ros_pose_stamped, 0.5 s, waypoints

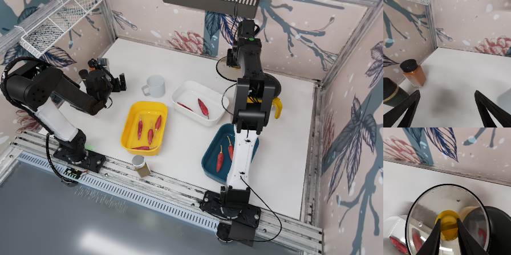R 542 -175 187, 60 14 -78, 23 -97 0, 30. L 363 342 113, 91 32 -27, 32 -95 -2, 95. Camera -252 -246 842, 53 18 -83, 33 -94 0
right_pose: {position: {x: 0.5423, y: -0.1745, z: 0.1870}, orientation: {x: -0.938, y: -0.108, z: -0.326, w: 0.039}}
right_gripper: {position: 0.0296}
left_pose: {position: {x: 0.3629, y: 0.3415, z: 0.1129}, orientation: {x: -0.786, y: -0.123, z: -0.596, w: 0.108}}
left_gripper: {position: 0.0950}

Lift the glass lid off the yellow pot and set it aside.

right_pose: {position: {x: 0.5657, y: -0.1081, z: 0.1413}, orientation: {x: -0.933, y: -0.087, z: -0.347, w: 0.034}}
right_gripper: {position: 0.0186}
left_pose: {position: {x: 0.3629, y: 0.3416, z: 0.1130}, orientation: {x: -0.786, y: -0.123, z: -0.596, w: 0.108}}
